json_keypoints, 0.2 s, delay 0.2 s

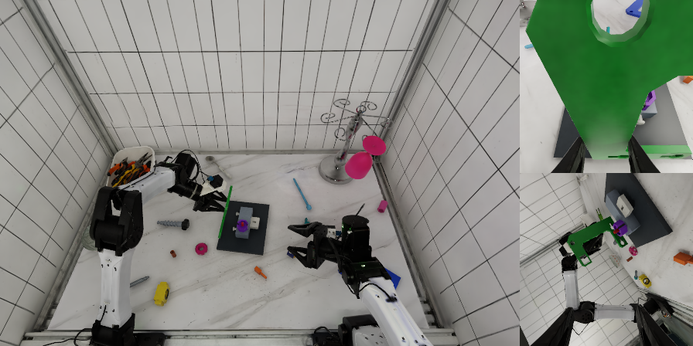R 239 -154 178, 46 82 -34, -59 0 -81, 61. L 413 67 94, -11 -83 -55, -99 12 3, 37. Camera -126 -65 893, 65 0 -76, 0 -100 -1
{"right": {"points": [183.2, -251.8, 218.9, 262.8, -153.5, 210.9, 215.1, -153.9, 145.0]}, "left": {"points": [426.2, 165.9, 160.6, 384.2, 70.1, 95.1, 441.1, 63.4, 93.5]}}

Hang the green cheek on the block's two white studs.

{"right": {"points": [183.1, -251.8, 218.7, 262.9, -153.4, 211.2, 214.7, -153.9, 144.5]}, "left": {"points": [448.4, 166.1, 136.3, 422.6, 57.7, 90.7, 442.4, 54.8, 90.7]}}
